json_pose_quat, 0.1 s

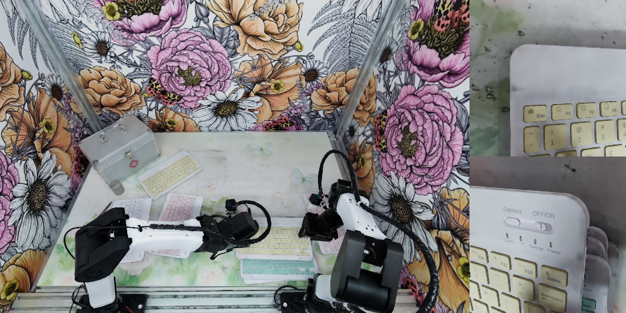R 191 -305 74, 2 36 -93, -8 -93 -36, 39. L 200 -89 59, 41 -34 -85, -8 -94 34, 41. Camera -147 -66 877, 65 0 -76, -1 -100 0
{"right": {"position": [0.191, -0.305, 0.074], "rotation": [0.183, -0.982, 0.043, -0.001], "gripper": 0.039}, "left": {"position": [0.200, -0.089, 0.059], "rotation": [0.176, 0.961, -0.001, 0.213], "gripper": 0.041}}

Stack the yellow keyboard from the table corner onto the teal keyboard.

{"right": {"position": [0.157, -0.298, 0.084], "rotation": [0.219, -0.976, 0.014, 0.012], "gripper": 0.040}, "left": {"position": [0.180, -0.119, 0.098], "rotation": [0.247, 0.938, 0.044, 0.238], "gripper": 0.040}}
